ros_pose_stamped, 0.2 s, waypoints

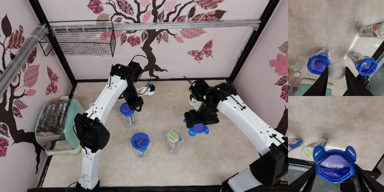R 257 -180 209, 9 6 -99, 17 -98 -4, 86. L 361 96 212, 3 -20 -98, -90 -44 7, 39. Camera -125 51 882, 64 1 -77, -1 -100 -2
right_pose: {position: {x: 0.2575, y: -0.1801, z: 0.2087}, orientation: {x: -0.995, y: -0.086, z: -0.045, w: 0.024}}
right_gripper: {position: 0.0857}
left_pose: {position: {x: 0.3608, y: 0.0957, z: 0.2125}, orientation: {x: 0.845, y: -0.525, z: 0.066, w: 0.080}}
left_gripper: {position: 0.0395}

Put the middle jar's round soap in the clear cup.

right_pose: {position: {x: 0.2150, y: -0.1349, z: 0.2150}, orientation: {x: -0.990, y: -0.130, z: -0.011, w: 0.055}}
right_gripper: {position: 0.0786}
left_pose: {position: {x: 0.4267, y: 0.2031, z: 0.2023}, orientation: {x: 0.946, y: -0.314, z: 0.079, w: 0.032}}
left_gripper: {position: 0.0334}
